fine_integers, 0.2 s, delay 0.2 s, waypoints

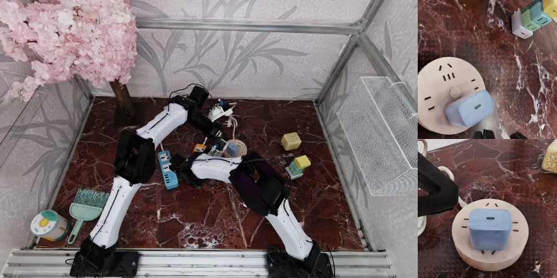R 368 -70 75, 71 -59 -39, -63 -77 1, 56. L 429 -76 118, -15 -79 -60, -77 -29 57, 0. Camera -94 1 854, 57 -2 -82, 0 -100 2
36755,-7003,7464,22082,-7800,14634,5607,42860,-7568,11804,19794,-10329,3224,0

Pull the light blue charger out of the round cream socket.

37758,-8000,6464,22063,-7805,14658,5574,42757,-7560,11819,19765,-10425,3154,0
